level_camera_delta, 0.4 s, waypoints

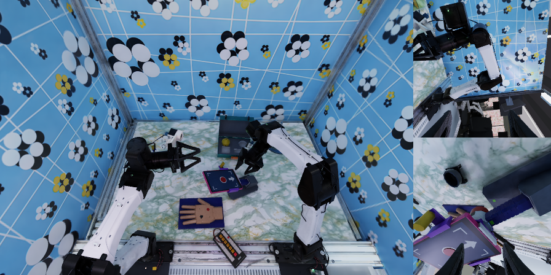R 156 732 417, -44 87 -24, 89 37 -28, 45. L -35 521 351, 99 0 14, 1 -99 -12, 65. Camera 883, 0 77 64, 100 0 0

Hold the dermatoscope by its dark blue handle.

R514516499485553477501 L500500500500500500501
